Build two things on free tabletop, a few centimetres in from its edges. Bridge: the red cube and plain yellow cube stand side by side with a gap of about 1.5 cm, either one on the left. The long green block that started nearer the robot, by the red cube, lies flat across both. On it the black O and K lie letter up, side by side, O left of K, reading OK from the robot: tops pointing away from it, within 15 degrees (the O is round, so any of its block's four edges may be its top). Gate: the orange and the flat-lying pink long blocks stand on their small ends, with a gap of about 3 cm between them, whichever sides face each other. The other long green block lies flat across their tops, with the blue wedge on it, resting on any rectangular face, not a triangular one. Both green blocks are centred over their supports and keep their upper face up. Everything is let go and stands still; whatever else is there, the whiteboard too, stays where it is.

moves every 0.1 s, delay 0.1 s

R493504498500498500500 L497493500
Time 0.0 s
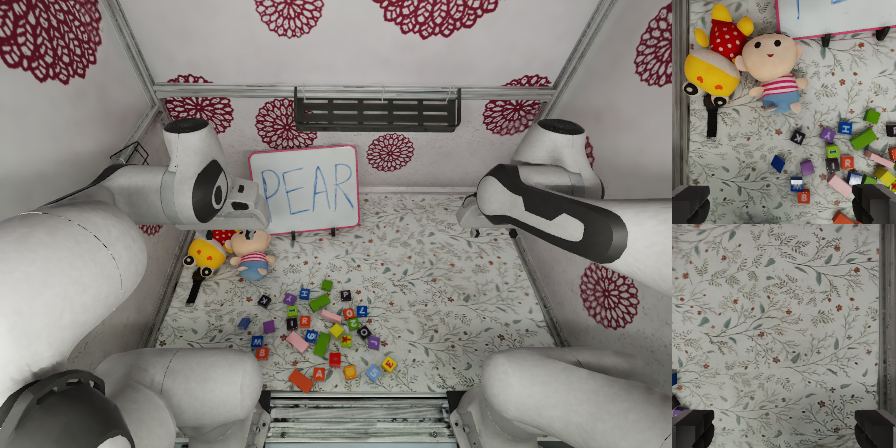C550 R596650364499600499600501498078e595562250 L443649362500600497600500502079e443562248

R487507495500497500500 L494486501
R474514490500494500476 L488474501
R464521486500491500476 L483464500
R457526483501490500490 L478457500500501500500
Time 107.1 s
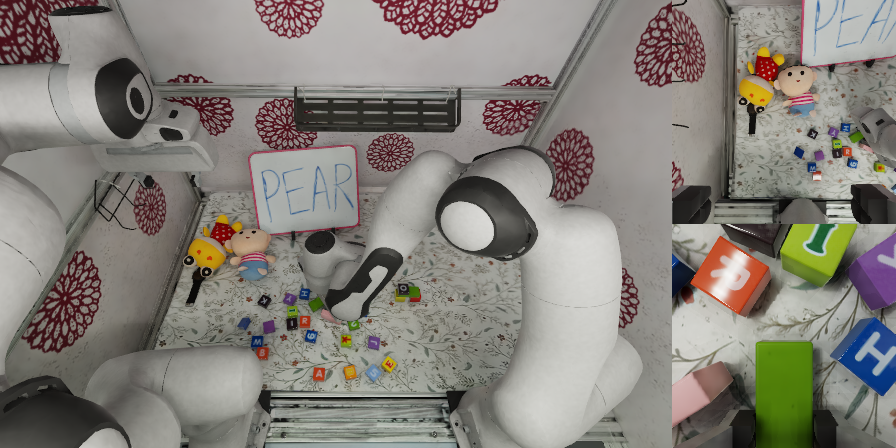C550 R495720357500600500446500584029e561580329 L425609363500600500600500502078e443564245

R516460503499495499490
R528459510498491498490
R538461515498488498490
R538469512498489498490
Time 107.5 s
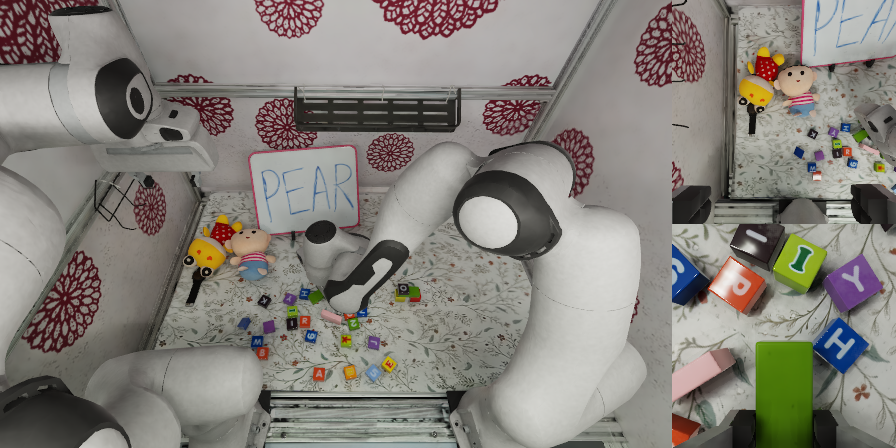C550 R496712361499600501443499582029e566576327 L425609363500600500600500502078e443564245

R540474513498488498490
R541477514498487498490
R541478515498486498490
R544478518498485498490
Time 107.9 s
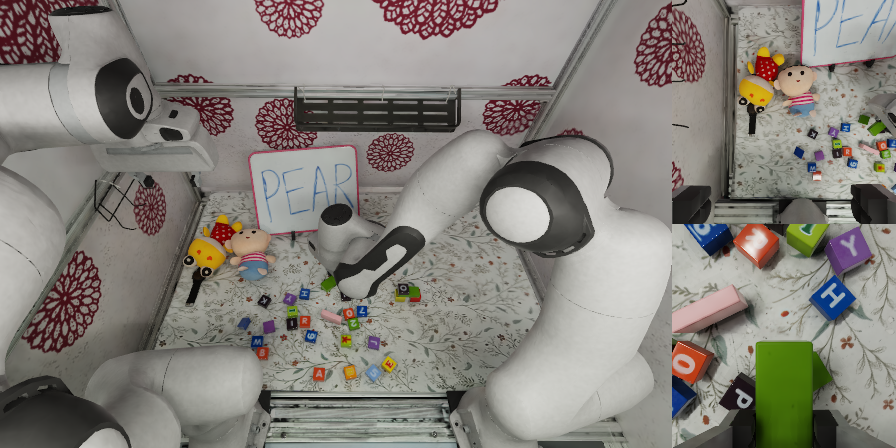C550 R505706368499600501434499575029e573572325 L425609363500600500600500502078e443564245

R545478519498484498490
R545479518498484499490
R546480518498484499490
R546482518498484499490
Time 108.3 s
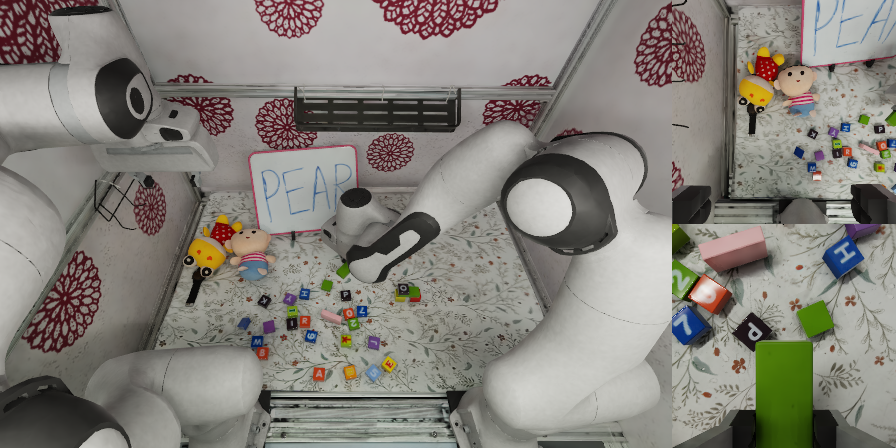C550 R516701377499600502425498566029e580569323 L425609363500600500600500502078e443564245

R545483518497484498490
R545485518497484498490
R544486518497484498490
R544486518497484499490
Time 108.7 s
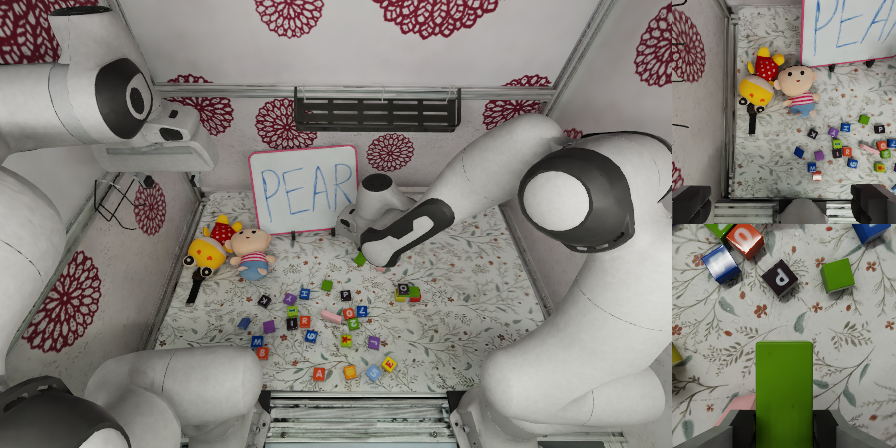C550 R528698386499600502416498554029e585568322 L425609363500600500600500502078e443564245

R531489510497488499490
R528493509497489499490
R524497508497489499490
R524499508497489499490
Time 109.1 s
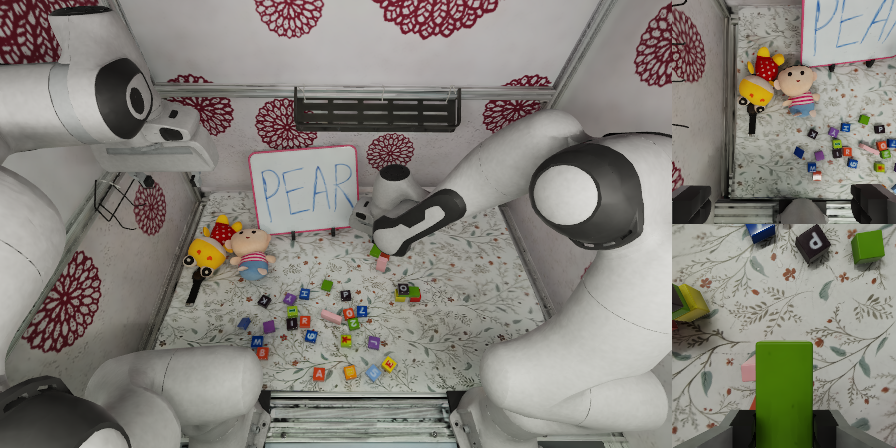C550 R538697392500600502411499545029e589567322 L425609363500600500600500502078e443564245

R519499506497491499490
R514505503497493500490
R508510500497495500490
R505514498497495500490
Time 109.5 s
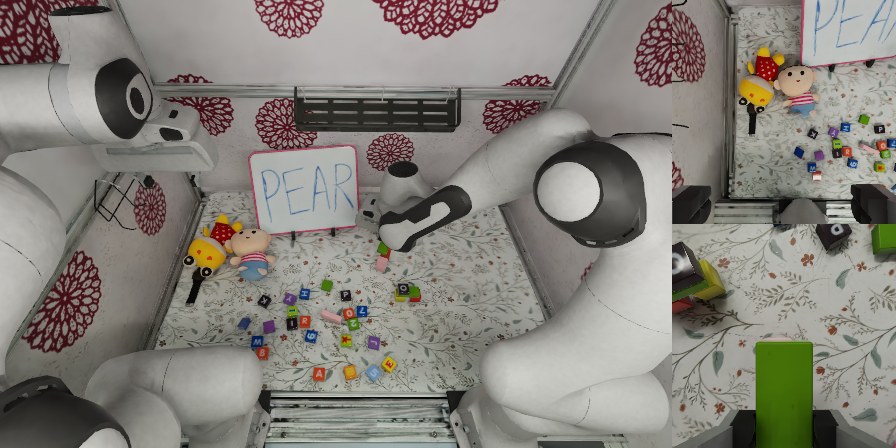C550 R542697395500600502408499540029e591567323 L425609363500600500600500502078e443564245

R504513499497496500490
R503512500498496500490
R501511500499497500490
R501510500499497500490
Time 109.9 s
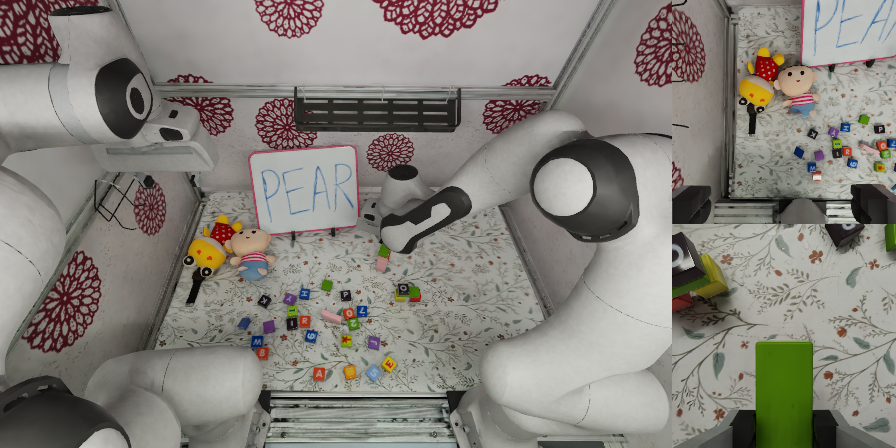C550 R543700394500600500408500538029e592569325 L425609363500600500600500502078e443564245

R500509499
R500508499
R500506500
R500505500
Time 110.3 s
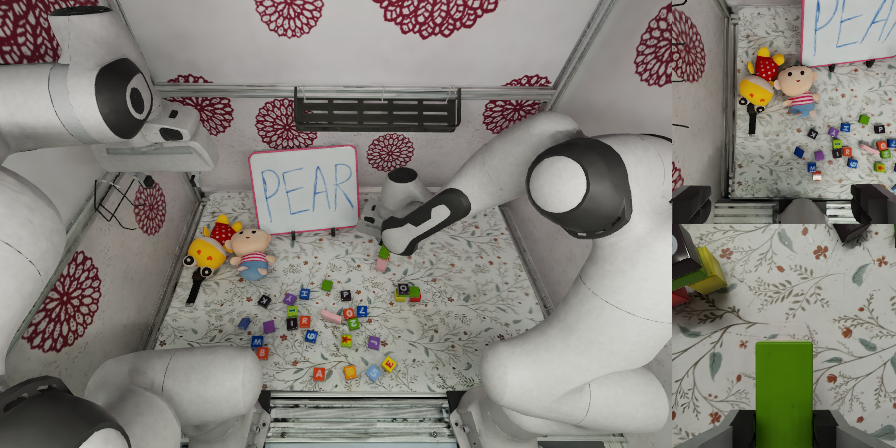C550 R543703394500600500407500537029e592570327 L425609363500600500600500502078e443564245

R500503500
R500502499
hold
hold
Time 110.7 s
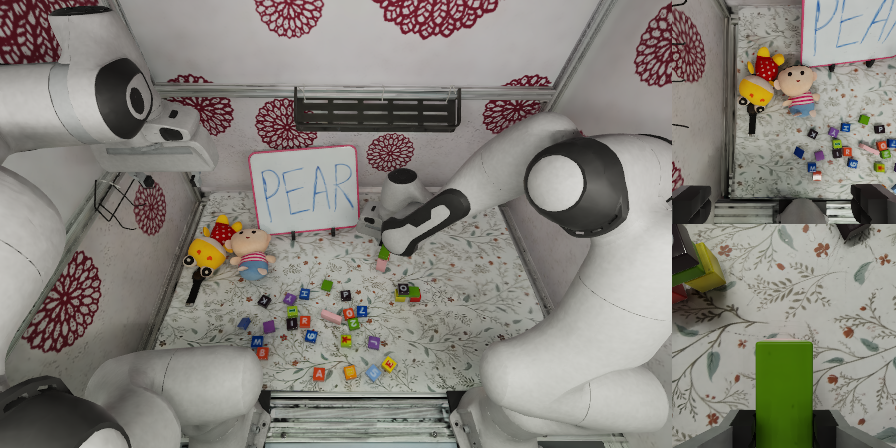C550 R543704394500600499407500536029e592571328 L425609363500600500600500502078e443564245

hold
R500502500
R500504500
R500504500
R500503501
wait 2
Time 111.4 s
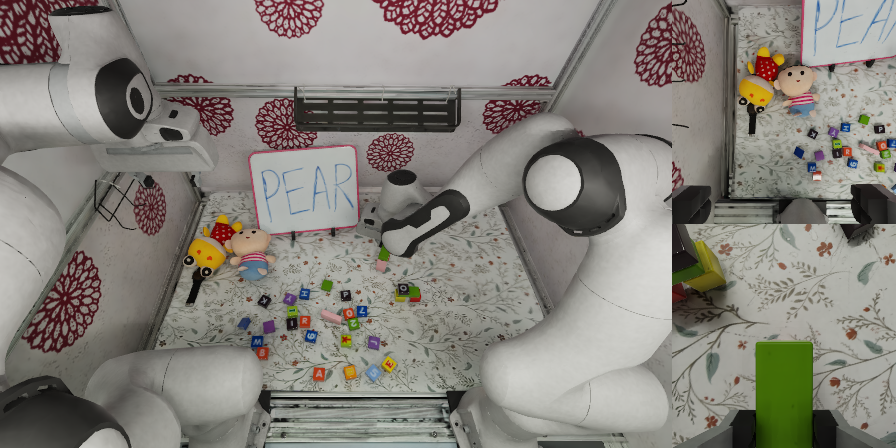C550 R543705394500600499407501536029e592571329 L425609363500600500600500502078e443564245

hold
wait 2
R500500500500499500531
R500500500500499500531
R500500500500499500524
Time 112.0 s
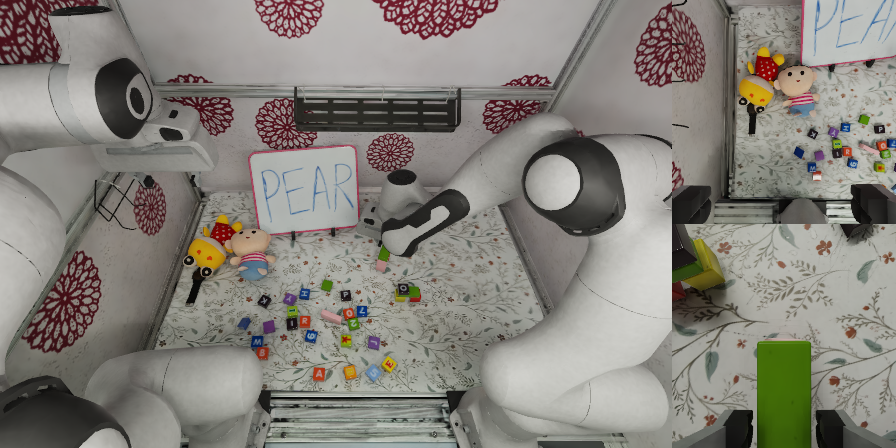C550 R543705395500600499407500536046e592571329 L425609363500600500600500502078e443564245

hold
hold
hold
hold
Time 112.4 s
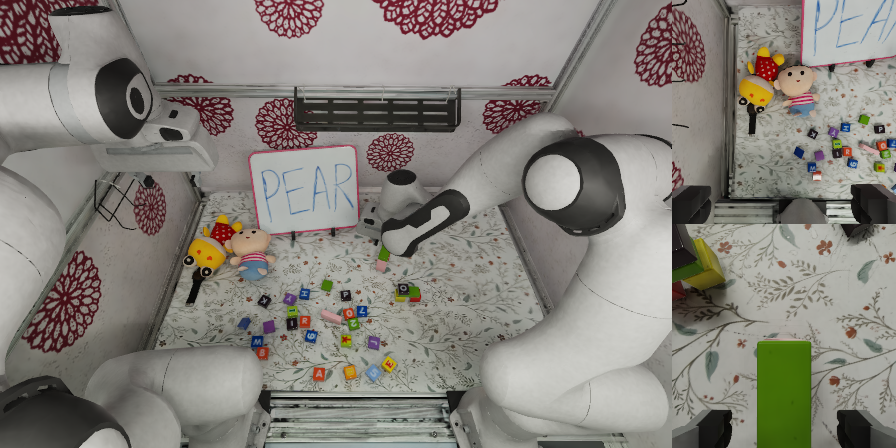C550 R543705395500600499407500536058e592571329 L425609363500600500600500502078e443564245

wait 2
R501496497
R503492494499499499500
R503485494
R503477494
R498471491498496499500
R493468486498493499500
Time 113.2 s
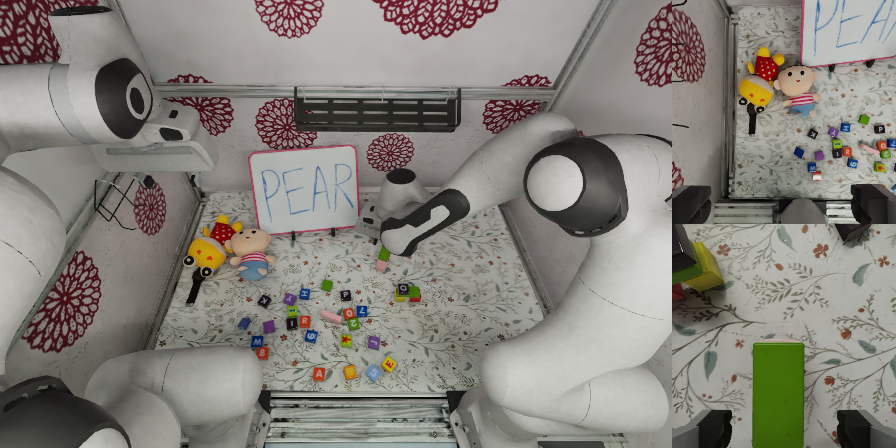C550 R542703395500600500406500535058e592571328 L425609363500600500600500502078e443564245

R482472479498489499500
R473479473498485499500
R478486474498487499500
R476491473498487499494
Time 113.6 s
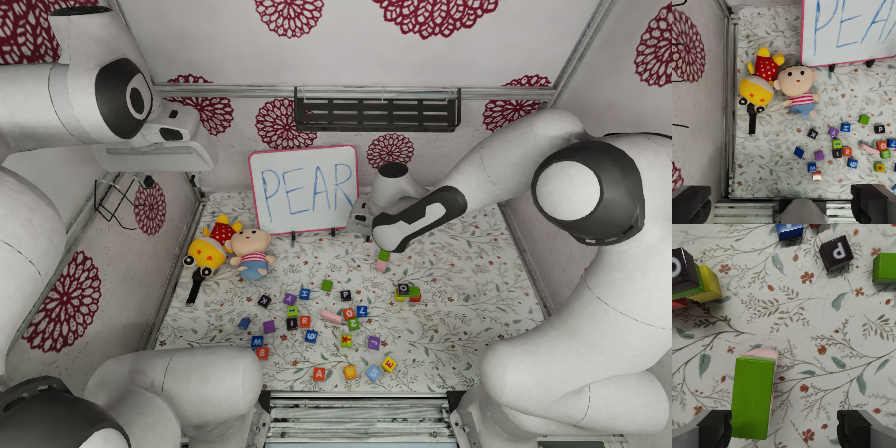C550 R535696392499600500403499524058e590568324 L425609363500600500600500502078e443564245

R474494473498485498494
R471495472498484498500
R466496472498483498505
R464498473499482498500
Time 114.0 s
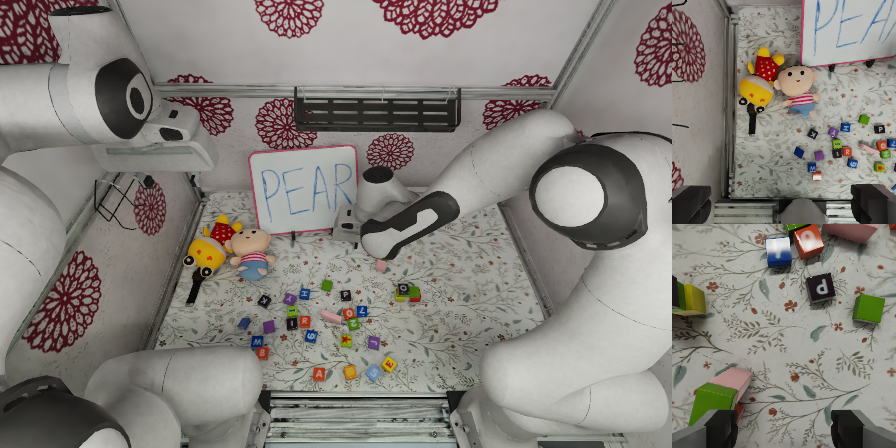C550 R525695386499600500401499510052e588568323 L425609363500600500600500502078e443564245

R463499475499481498500
R462501477499481498500
R461502478499481498500
R460504480499481498500
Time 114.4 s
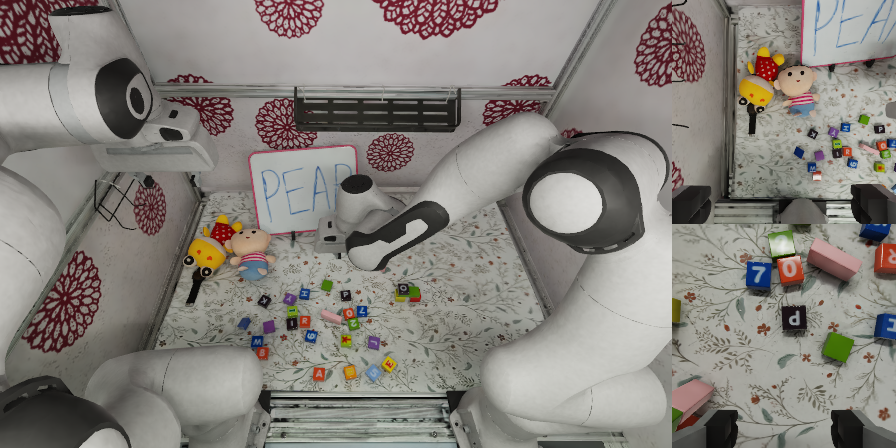C550 R512694378499600501400499493052e584568323 L425609363500600500600500502078e443564245

R460504479498481498500
R460505479498481498500
R460504479498481498500
R460505479498481498500
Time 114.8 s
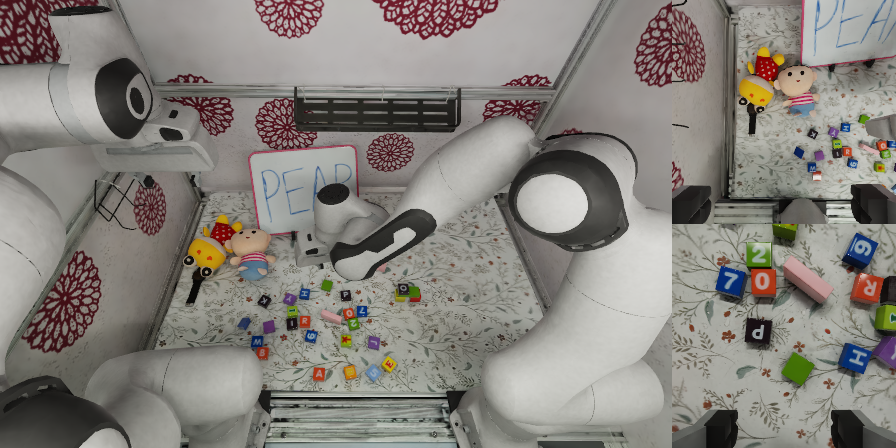C550 R499695371499600501403499475052e580571326 L425609363500600500600500502078e443564245

R459505478498480498500
R460505479498480498500
R459505479498480498500
R459506479498481498500
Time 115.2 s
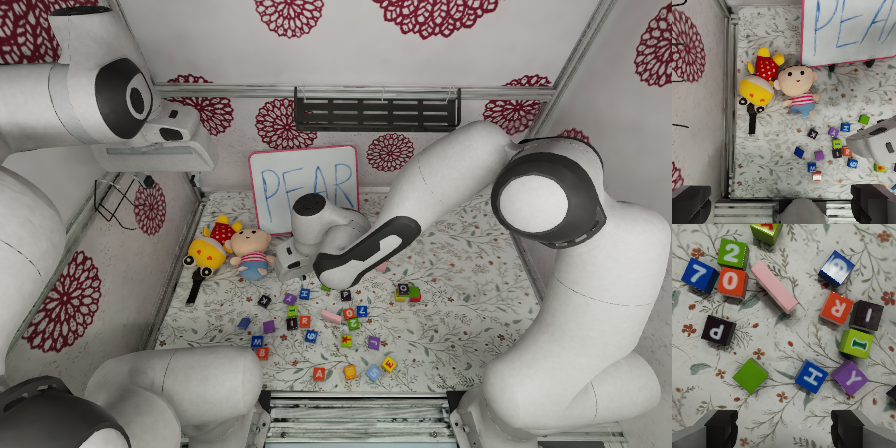C550 R487697364499600501410499457052e575575329 L425609363500600500600500502078e443564245

R459506479499481498500
R458506479499481498500
R458507479499480498500
R458506479498480497500
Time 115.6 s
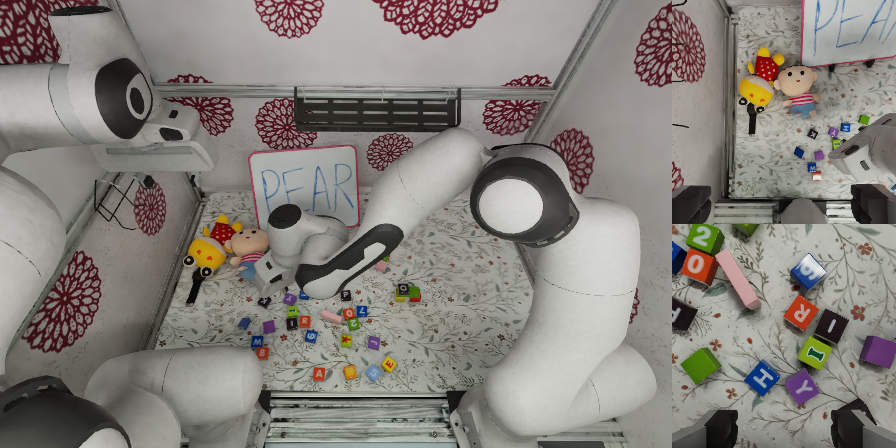C550 R474698357498600501419499441052e568580332 L425609363500600500600500502078e443564245

R458507480498480497500
R457508480498481498500e471524506
R457508480499481498500e471524505
R457509480499481498500
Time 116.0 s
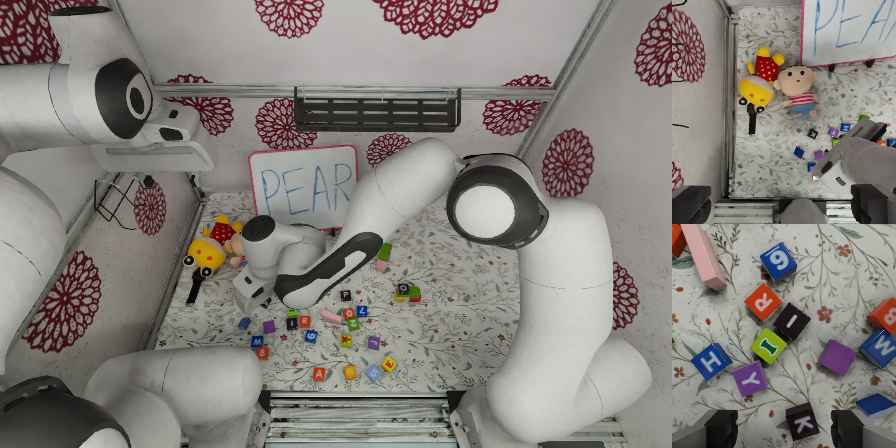C550 R461700350499600500431499427052e561586334 L425609363500600500600500502078e443564245

R457510481500480498500
R458511482500480498500
R461514485500481498500
R465515487499484498500
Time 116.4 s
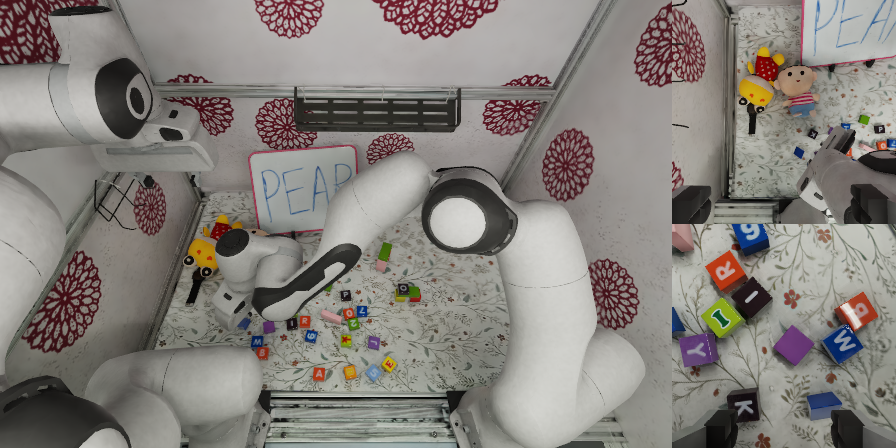C550 R449703343499600501446500416052e553592334 L425609363500600500600500502078e443564245

R470514490499486498500
R479510495499490498500
R487511499500493498500
R493511502500495498500
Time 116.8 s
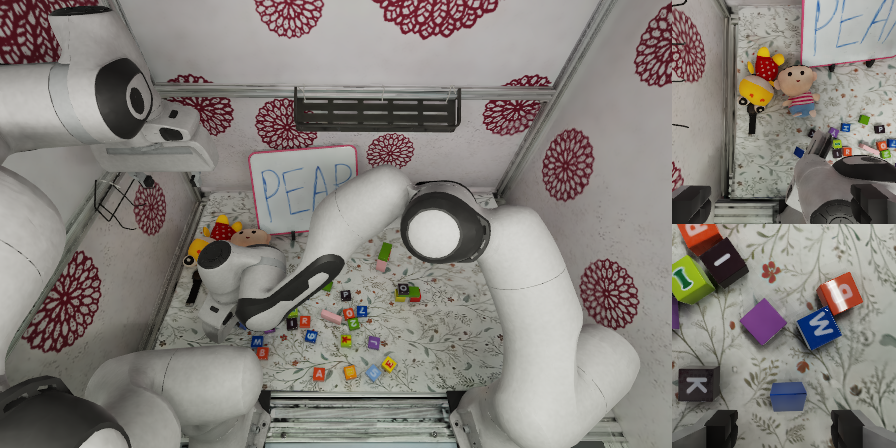C550 R441707339499600500457499410052e546599334 L425609363500600500600500502078e443564245

R497511503500496498500
R498508502500496498500
R498507502500497498500
R497506501500497499500
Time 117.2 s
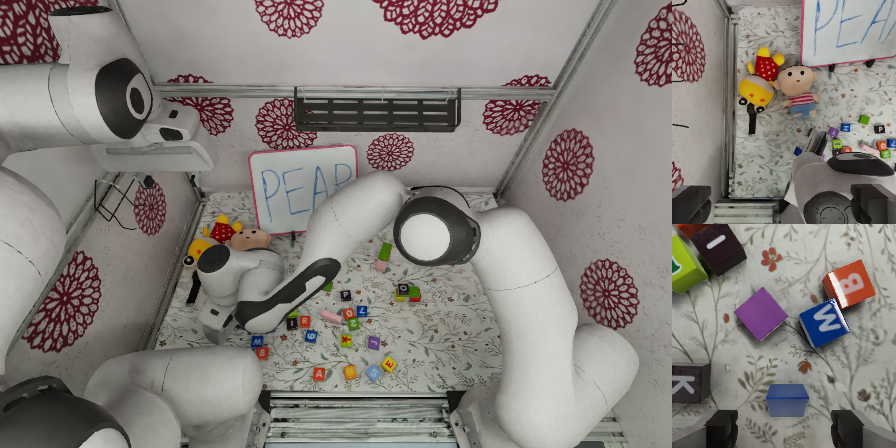C550 R440711339500600500459499409052e545602335 L425609363500600500600500502078e443564245

R497505501
R497504501
R497503501
R497502501
